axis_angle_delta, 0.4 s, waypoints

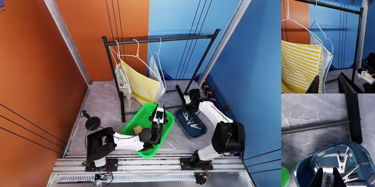R 349 -293 105, 37 4 -93, -1 -100 -5, 18. L 235 -60 326, 93 -23 29, -24 -97 1, 32. Camera -129 54 877, 64 -1 -77, -1 -100 0

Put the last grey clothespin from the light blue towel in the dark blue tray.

right position: -0.3 -0.7 -5.1; rotation: -0.40 0.91 0.07 7.5; gripper: 0.4
left position: 0.2 0.3 0.0; rotation: 0.46 0.13 0.88 1.0; gripper: 3.2
